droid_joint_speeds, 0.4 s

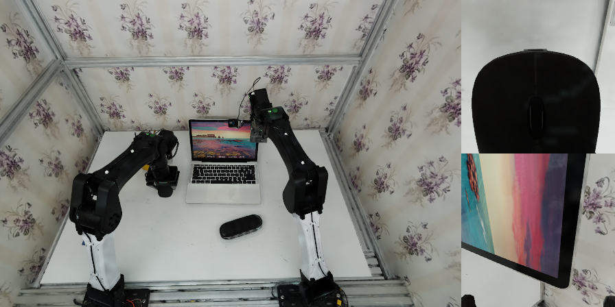R joints 15 133 136 -55 12 -76, 570 -172 209, 66 -2 -75, 75 -3 66, 88. L joints -19 117 99 -74 0 -17, 361 182 95, -2 1 -100, -3 -100 -1, 56. Camera -130 -41 876, 64 -2 -77, -3 -100 1

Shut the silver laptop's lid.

[-0.03, 0.36, 0.38, -0.02, -0.03, -0.01, 0.00, 0.00, 0.00, 0.00, 0.00, 0.00, 0.00, 0.49]
